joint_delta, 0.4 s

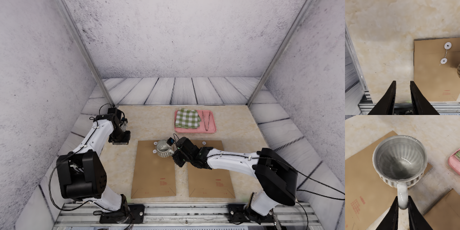R joints 54 101 58 -8 1 2, 266 52 81, 40 50 -77, 78 -62 0, 14. L joints 7 95 75 -63 1 7, 323 340 127, 14 -1 -99, -1 -100 0, 25. Camera -61 60 802, 66 0 -75, 0 -100 -1

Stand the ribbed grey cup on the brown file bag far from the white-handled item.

R676489453585634628486 L501495500506503498499
